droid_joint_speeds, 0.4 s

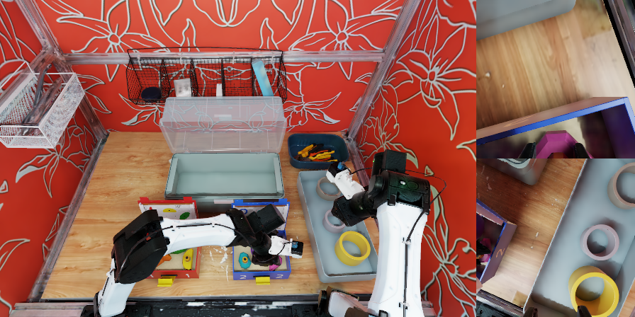R joints -17 66 82 -87 -17 -41, 213 -323 254, 37 18 -91, 43 -90 0, 25. L joints -66 120 87 -29 19 35, 157 -173 53, -10 -53 -84, -97 25 -4, 28. Camera -132 -56 877, 64 1 -76, 0 -100 -1

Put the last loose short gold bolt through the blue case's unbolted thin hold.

[0.00, 0.00, 0.00, 0.00, 0.00, 0.00, 0.73, 0.01, -0.15, 0.27, -0.44, -0.03, -0.06, 0.70]
